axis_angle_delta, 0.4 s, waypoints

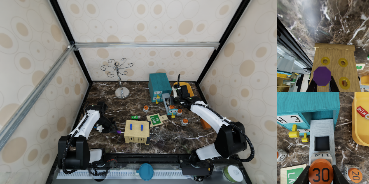R 384 -190 170, 62 14 -77, 8 -99 -12, 36. L 161 217 119, -13 -51 -85, 99 -9 -10, 17. Camera -137 68 883, 65 0 -76, 0 -100 1

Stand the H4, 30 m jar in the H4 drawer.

right position: -0.1 0.0 -0.9; rotation: -0.55 0.84 0.00 1.8; gripper: 2.5
left position: 0.0 0.0 0.0; rotation: 0.90 0.41 0.17 0.1; gripper: 0.0
